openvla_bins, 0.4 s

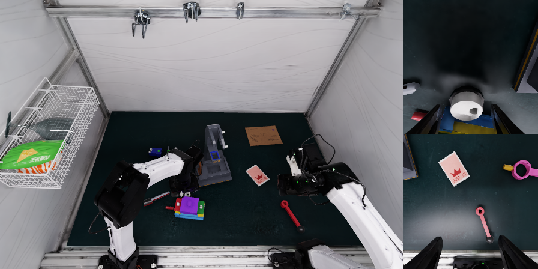R 315 187 755, -1 34 94, 100 -1 2, 73. L -71 242 898, 0 64 77, 97 -19 16, 68. Camera 877, 1 -64 -77

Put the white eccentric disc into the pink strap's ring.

128 128 128 128 128 128 201 128 128 128 128 128 128 186
